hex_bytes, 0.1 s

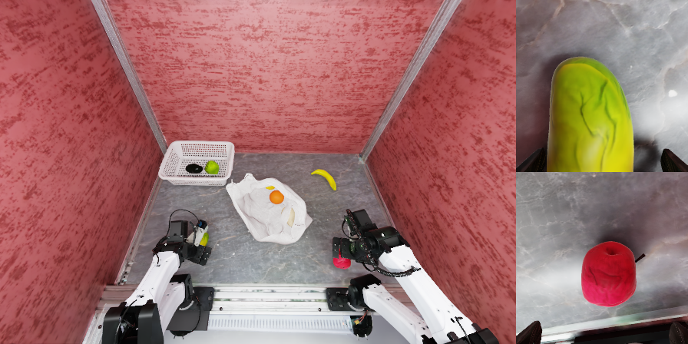R 341 773 254, 3 99 17, 98 0 -19, 91. L -228 865 301, 17 92 36, 93 -3 -37, 83. Camera 883, 1 77 64, 100 -1 0

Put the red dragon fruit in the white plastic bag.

8008008008008008000007F87FE8038007EE7FB84F
